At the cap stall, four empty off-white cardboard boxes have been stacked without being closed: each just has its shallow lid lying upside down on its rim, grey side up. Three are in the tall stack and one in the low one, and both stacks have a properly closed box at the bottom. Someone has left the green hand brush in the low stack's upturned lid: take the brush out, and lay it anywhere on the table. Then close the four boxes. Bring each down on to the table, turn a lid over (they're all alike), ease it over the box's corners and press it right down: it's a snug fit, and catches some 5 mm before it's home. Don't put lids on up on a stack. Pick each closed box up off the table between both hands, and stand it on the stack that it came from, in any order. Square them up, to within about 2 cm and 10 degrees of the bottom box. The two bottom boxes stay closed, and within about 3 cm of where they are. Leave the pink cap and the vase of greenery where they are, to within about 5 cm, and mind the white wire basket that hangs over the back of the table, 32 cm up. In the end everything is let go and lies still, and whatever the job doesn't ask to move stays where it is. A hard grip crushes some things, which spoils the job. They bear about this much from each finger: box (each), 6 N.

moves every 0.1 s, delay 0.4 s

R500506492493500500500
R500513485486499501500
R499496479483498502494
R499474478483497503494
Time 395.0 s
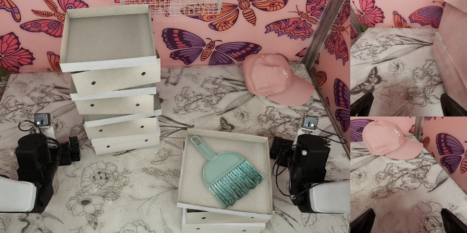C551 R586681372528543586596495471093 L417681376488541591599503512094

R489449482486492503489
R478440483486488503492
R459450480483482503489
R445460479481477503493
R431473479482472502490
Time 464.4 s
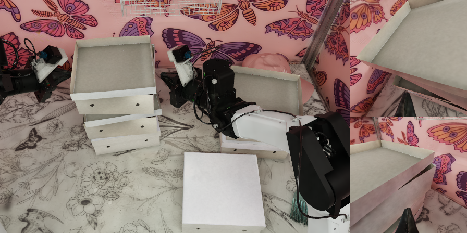C551 R491646401429519567569502572000 L431646401568540561548538421000

hold
hold
hold
hold
R498502500 L501499501501499500500
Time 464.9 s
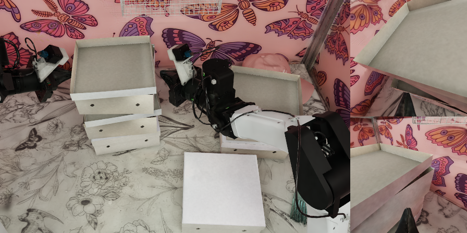C551 R490645402429516569570502572000 L432646401569540559547536420000

R495503500499499499500 L503498502501498500500
R489502500499498500500 L509498500
R483501498499497500500 L514498498501499499500
R479501493498495500500 L516499494499501498500
R479502488498493500500 L516497492499502497500
R485500488497494499500 L512490491
R486498487497495499500 L513486489499502498500
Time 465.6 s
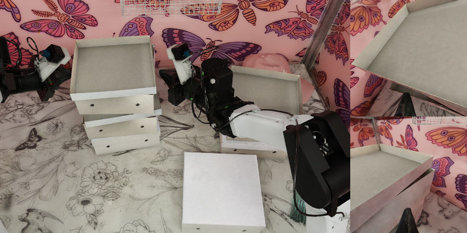C551 R489645403429516568569501572000 L434646401570540559547537420000

R491490481498495499500 L516479484
R496482475499496500500 L518474480
R504478462499495500500 L526471473502502498500
R511475449501495501500 L532471467503503498500
R522481444500494501500 L543480464502502498500
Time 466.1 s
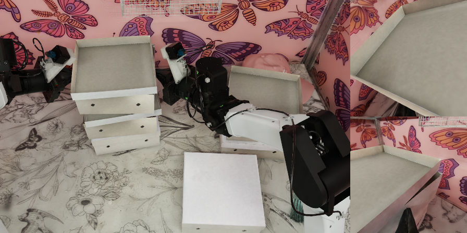C551 R486644402428516567568502573000 L437646401571540558547534419000

R530488445500493500500 L551487466501502498500
R538493457499492500500 L560492474
R541495464499490500500 L564492483
R541494473500488500500 L565490493
R540495477500486500500 L565488499501499497500
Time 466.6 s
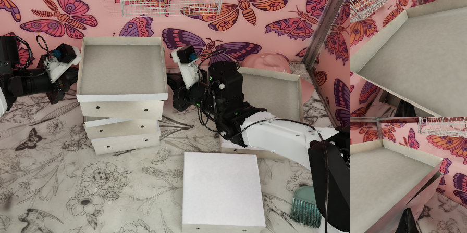C551 R495639392430517569571502571000 L445638392571540558546536419000

R538497482500485499500 L564487504502498497500
R538499483499484499500 L564486510503498496500
R538503483499484499500 L564486513503497496500
R538502482499485499500 L564486512504497496500
R537501481500486500500 L564487510504497496500
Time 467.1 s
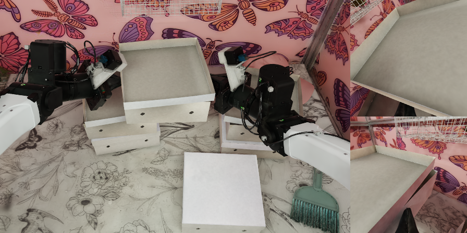C551 R523635390433516573574503567000 L474637386573542554542535416000

R537500481500486500500 L564489508504498496500
R538500482500486501500 L565490506503498496500
R538501483500487501500 L566491505503498496500
R539505486499488501500 L566491504503499495500
R538507487499488501500 L565492504502499495500
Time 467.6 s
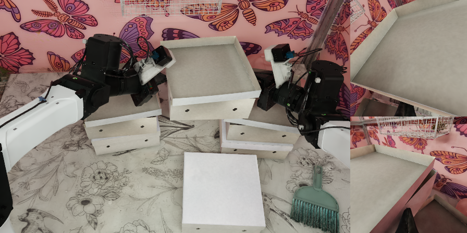C551 R547636392434517573574503567000 L497638389573543552540535415000

R533507489499488502500 L560494504503499495500
R528508490500489502500 L556495504503499495500
R518512490500489502500 L545499503503499495500
R511515491500490502500 L538502503503500495500
R501516491499490503500 L527506501502500495500
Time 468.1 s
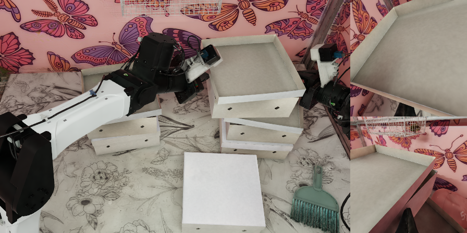C551 R572636393435516574576501566000 L523638392575542551538536415000

R495515491499490503500 L521506501502500495500
R490513491499491503500 L515503501503499495500
R488512491499492503500 L511500502504499494500
R491510491499494503500 L505500504503497496500
R494511491499495502500 L499505506502496498500
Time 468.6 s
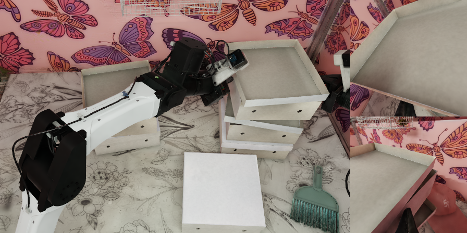C551 R586643395436517575576501565000 L537644393575542551537536414000

R500509491498496502500 L493505508501495499500
R505507490498497502500 L486503510501494499500
R508502491498498502500 L485497511501495499500
R510497493498498502500 L485489509502495498500
R506496495499498502500 L487484509503495497500
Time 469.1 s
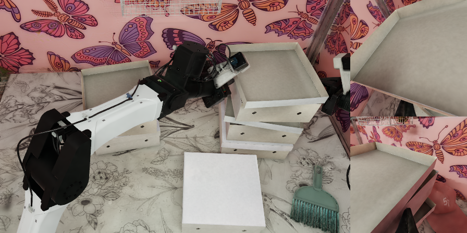C551 R587644395435517574575500566000 L537645394575541552538537415000

R500499494498497502500 L489485507503496497500
R497504493497497503500 L491484504503496497500
R497504493497497503500 L492484504503497497500
R497503494498497502500 L492483504503497497500
R497503494498497502500 L492483504503497497500
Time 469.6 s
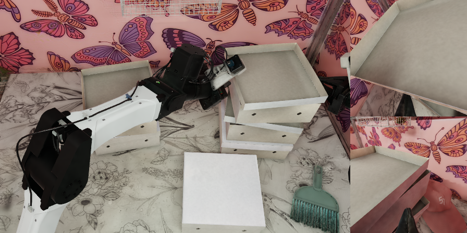C551 R591643395435517575576500565000 L535648395574543552539536415000

R498502495 L493483504503497497500
R499501497 L495487504503497497500
L498493503502498498500
hold
L500504501
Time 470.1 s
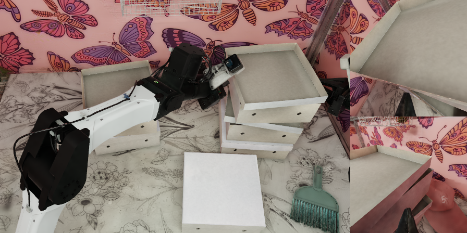C551 R590644394434517573574502567000 L534647395573543553540536416000

L500504501
L500505500
L501504500
L501504500
L501503500
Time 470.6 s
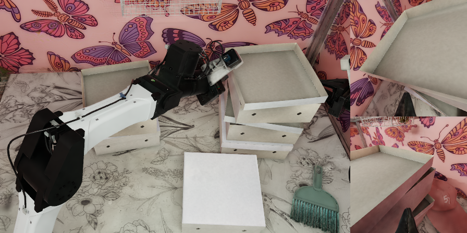C551 R590644393433517572573503568000 L533643396573539556542538418000

L501503500
L501503500
L501503500
R504501498495504501500 L494505498496500501500
R508502495490508502500 L488507496493500501500
R510490491484513501500 L466509496487498501500
R511476488481517499500 L445507494483497501500
R500459487482515496500 L429497495482494500500
R489454487484512495500 L424487495482493498500
R473464489483507495500 L426487493482492497500
R458476492481503496500 L428494490480492497500
R445485496481498496500 L429501489479491496500
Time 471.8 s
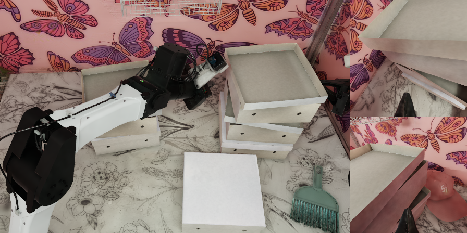C551 R593642392440527576580512559000 L521649396570548553546528415000

R439487497482496495500 L429503489478490496500
R434490499484493494500 L431503489479489494500
R432497503485491493500 L434501490480489493500
R431509506485490493500 L440502489481489492500
R431515508486489493500 L444502489481489492500
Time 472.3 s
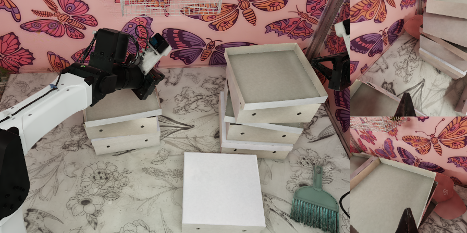C551 R580624392444541572582511557000 L489644397563555555561509421000

R431519508488489492500 L450504488482490491500
R432518509490489492500 L453504489483490490500
R433522509492489492500 L457505490484491489500
R434525511494490492500 L460505491485491488500
R436532512495491492500 L466508491486492488500
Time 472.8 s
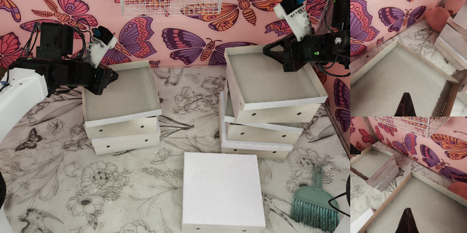C551 R549620394436554555570510571000 L459645398556561556577488437000

R437535514497491493500 L470511493486493487500
R441541515498492494500 L475518494486494487500
R445545516500493494500 L479526495485495486500
R452552517502495495500 L485535495485496486500
R456555518504496496500 L490541494484497485500
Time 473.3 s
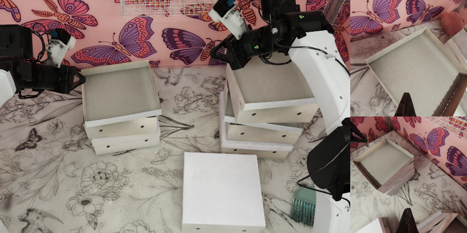C551 R519628399432562539555509583000 L438647397553563556584470455000

R467557515503497497500 L497542494486499486500
R476562513502499497500 L501539496489500487500
R482557510500500497500 L508533499492501490500
R485549508500501497500 L513528502494501492500
R484533507 L515522503496502494500
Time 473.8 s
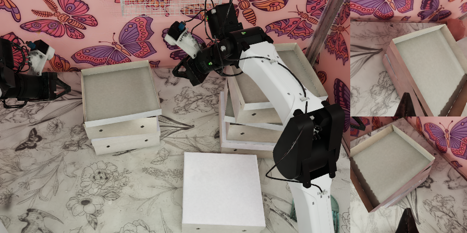C551 R498648402431567529546509589000 L428656396556564553583453470000

R485524504500500499500 L517519502496503495500
R489515502 L515513499497503496500
R493511501 L513509498497503497500
R495504501 L509507496497503497500
R495500501 L507506496497503497500
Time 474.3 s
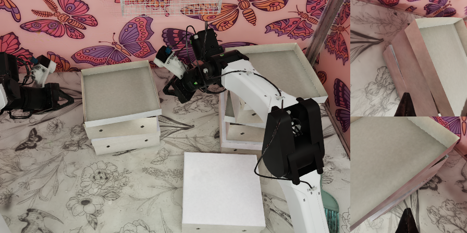C551 R492667404433569526544509589000 L428667397559563550579444477000

R495500501 L507507496497503497500
R495500501 L507507496497503497500
R496501501 L507506496497502497500
R497501500 L505503497498502498500
L503501497
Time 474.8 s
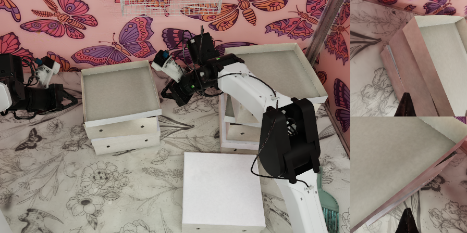C551 R491670405433570525544510589000 L430669398560563549579443476000

L501501498
R501502500
R501502500
hold
hold
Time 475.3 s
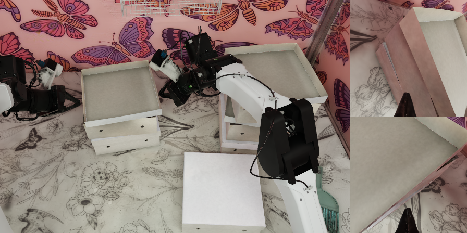C551 R490669405433569527545509589000 L431670397563562547577440476000

hold
hold
hold
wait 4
R498500499 L502499501
R495501499 L503499502501498500500
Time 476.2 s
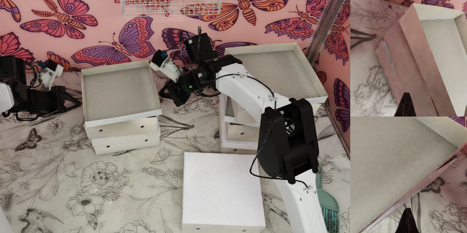C551 R490670405433570527545509589000 L432670397563562546576440476000

R489500498 L509498502501499499500
R483498498500498501500 L514498501
R478494494501497502500 L518497497499501498500
R477492490500495503500 L518496495499502497500
R482488488500495503500 L513491494499501497500
R483483488500494504500 L512487492498502496500
R483476483501493505500 L512479487499501497500
R483469479501492505500 L511471483
R484465468502489506500 L512466471
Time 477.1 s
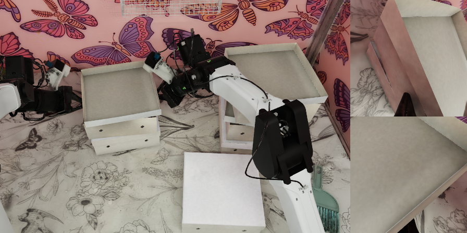C551 R485670404433570526543509590000 L436671397565562545575440474000

R485458457504487507500 L512465461502500498500
R488455443505483507500 L514472448501499499500
R491453437506482508500 L514479442
R493457436506480508500 L515485438499498500500
R494464434505480507500 L515489437498498500500
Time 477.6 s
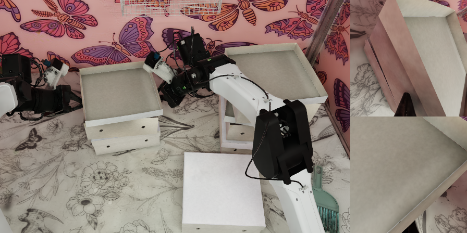C551 R486670401433571523542510590000 L437666392565562545575439475000

R494470435505479506500 L514492435498497501500
R495475435505479506500 L513494435498497501500
R491479436506479505500 L509499434499498502500
R488482437506480505500 L505503435
R482489439506480504500 L499511438499499502500
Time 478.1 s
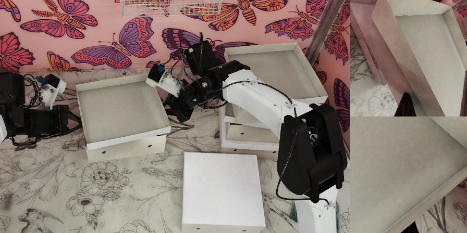C551 R490664382432572514530511595000 L442660369563563546577440477000

R479495442507480504500 L496517441499499502500
R476506449507480503500 L494526450501499502500
R476516454508481502500 L494533458503499502500
R478522464507483502500 L497539469503500502500
R481525471507485502500 L500540478503500501500
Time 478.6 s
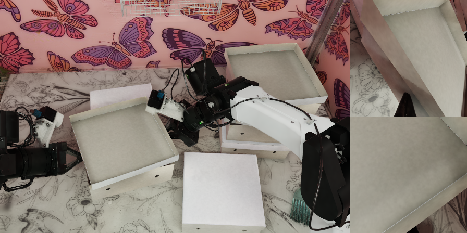C551 R491665361433574503513508599000 L445660343560565547579443478000

R483521480506488504500 L503535488504501500500
R484522485505490505500 L503530495505501499500
R486520487503491505500 L503520502507502499500
R487517488502492505500 L503513505508502499500
R488511489501493504500 L503508507508502499500
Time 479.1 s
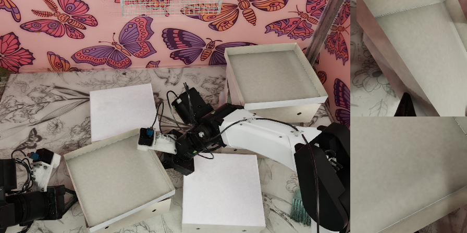C551 R489678347438578495498505600000 L443676327555568548582446482000

R490509489501494504500 L502507507507501499500
R495507489500495502500 L500506504505501500500
R500508489500496500500 L498505502503501501500
R505504491498498499500 L496502498502501501500
R511501493497499498500 L494500495500500501500
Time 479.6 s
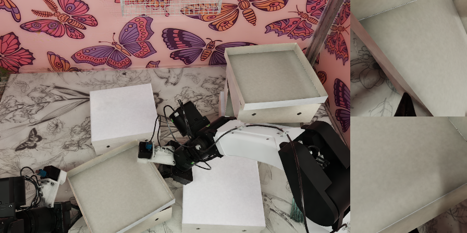C551 R488687347439579494495503600000 L443687324555569546582446482000

R515493494492505497500 L492492493496495498500
R518486493487511496500 L491483492492491495500
R517478496476526494514 L492475495484481489514
R512470499468540493506 L494473495476472483506
R509466500462551491505 L499477492469466478500
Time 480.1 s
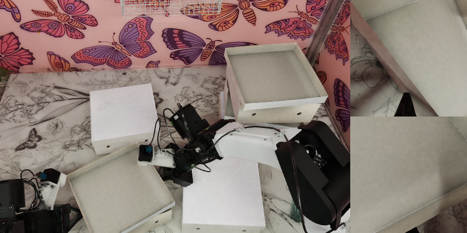C551 R489689346440580493495504600000 L442690323555570546583446483000

R509467499458557490500 L500480490465461476500
R509470498456560488505 L501482490463460475507
R509473498456561487500 L501483492462458475507
R508480498456563487506 L501487494462458476507
R508489497455563486505 L500490496462457477500
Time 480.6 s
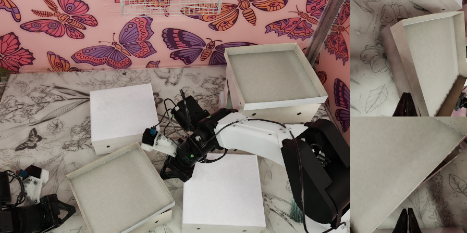C551 R492683346445583489538536585005 L439680322553572545571433522003

R508499495455564484507 L500496498463457478506
R507503495455564483505 L499500500463457479505
R507505494457564483507 L499505500462457480507
R505506494459564482505 L499507501462457481505
R504509494461563482507 L499509502463458482507
